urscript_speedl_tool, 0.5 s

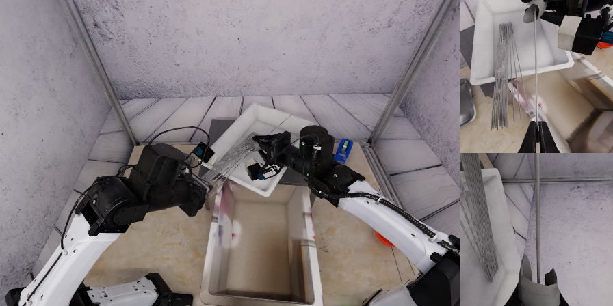R 61 506 506, -71 17 69, -11 -99 13, 21. L -75 506 352, 52 65 55, 72 0 -69, 2. Camera 883, -3 74 68, 100 4 0

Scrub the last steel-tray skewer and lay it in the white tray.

speedl(in_tool([-0.150, 0.000, 0.006, 0.00, 0.00, 0.00]), a=5) # right
rq_move(207) # right
speedl(in_tool([0.001, -0.001, 0.000, 0.00, 0.00, 0.00]), a=5) # left
rq_move(255) # left
